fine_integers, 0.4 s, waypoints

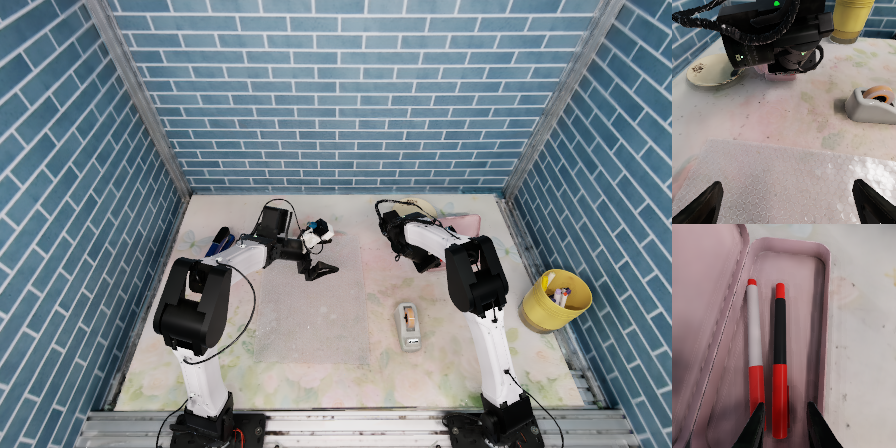R 444 -252 27, 20 -68 -71, -96 -29 1, 29. L 393 59 128, 16 -89 -44, -98 -18 1, 93. Camera -131 50 887, 64 0 -77, 0 -100 0
44391,-25160,2705,20479,-15094,8343,2855,39277,5906,12760,16995,-14021,10511,9306

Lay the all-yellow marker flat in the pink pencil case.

42391,-25152,9705,20504,-15060,8386,2906,39305,5849,12849,17168,-13885,10490,9337
